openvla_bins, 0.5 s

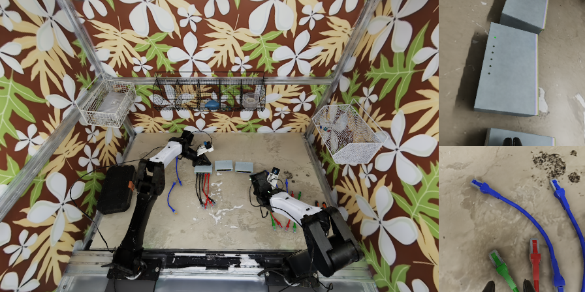R 235 205 890, 34 3 94, 87 37 -32, 24. L -58 97 1028, 79 46 41, 11 55 -83, 0. Camera 886, -2 -65 -76

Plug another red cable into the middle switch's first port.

141 136 130 128 131 133 65 133 127 130 127 132 125 0
